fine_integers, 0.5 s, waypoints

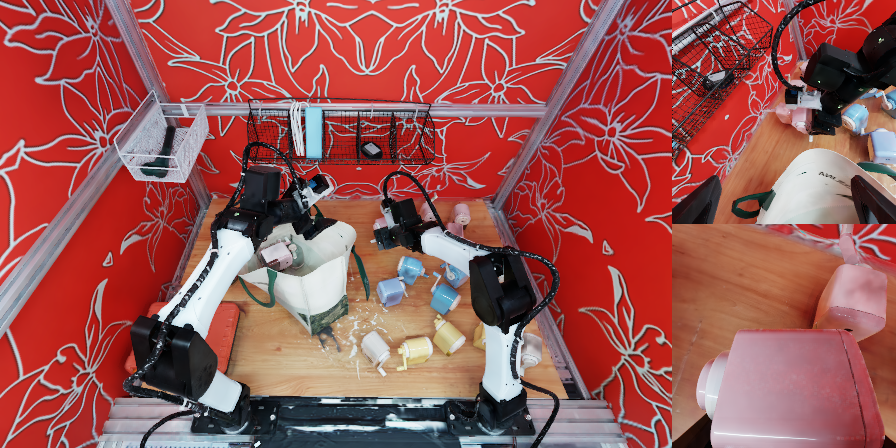R 505 -107 90, 63 17 -76, 33 -94 6, 76. L 397 97 334, 55 -74 -40, -84 -44 -33, 92. Camera -135 67 880, 65 0 -76, 0 -100 0
50502,-10657,8952,-28468,-5262,-10614,7645,39691,9716,33424,19117,-14553,15066,9160

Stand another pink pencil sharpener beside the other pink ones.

56855,-6530,8567,-27294,-2389,-14262,3628,36967,12781,31427,23185,-12144,12094,9160
